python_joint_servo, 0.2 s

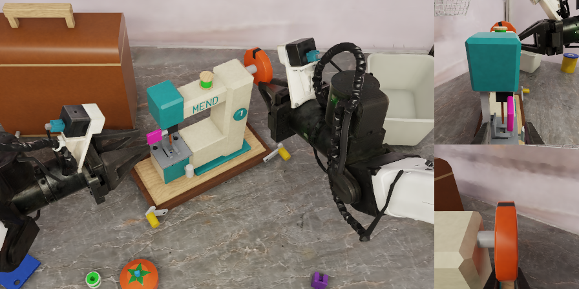R joints 20 94 46 35 -11 -2, 444 -110 194, 84 50 -22, 51 -86 0, 14. L joints -14 97 26 71 44 2, 344 96 171, 53 -85 -1, -85 -53 -1, 28. Camera -29 0 681, 59 -4 -81, -2 -100 4
right.servo_j([0.350, 1.649, 0.811, 0.613, -0.188, -0.041])
right.gripper.move(0.014)
left.servo_j([-0.246, 1.693, 0.454, 1.232, 0.768, 0.029])
left.gripper.move(0.028)

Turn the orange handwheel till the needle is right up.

right.servo_j([0.347, 1.740, 0.736, 1.058, -0.193, 0.006])
right.gripper.move(0.000)
